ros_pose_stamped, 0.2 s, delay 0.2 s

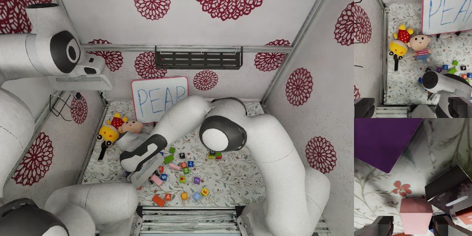R 188 173 22, -41 -48 -78, 78 -63 -1, 41. L 331 374 466, 0 0 -100, 1 -100 0, 78. Camera -125 62 888, 64 -1 -77, 0 -100 0
right_pose: {position: {x: 0.1879, y: 0.1732, z: 0.0223}, orientation: {x: 0.850, y: 0.406, z: -0.304, w: 0.139}}
right_gripper: {position: 0.0410}
left_pose: {position: {x: 0.3305, y: 0.3737, z: 0.4662}, orientation: {x: 1.000, y: 0.007, z: -0.002, w: 0.001}}
left_gripper: {position: 0.0778}

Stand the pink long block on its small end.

right_pose: {position: {x: 0.1898, y: 0.1721, z: 0.0205}, orientation: {x: 0.852, y: 0.408, z: -0.298, w: 0.142}}
right_gripper: {position: 0.0408}
left_pose: {position: {x: 0.3304, y: 0.3737, z: 0.4661}, orientation: {x: 1.000, y: 0.007, z: -0.002, w: 0.000}}
left_gripper: {position: 0.0780}
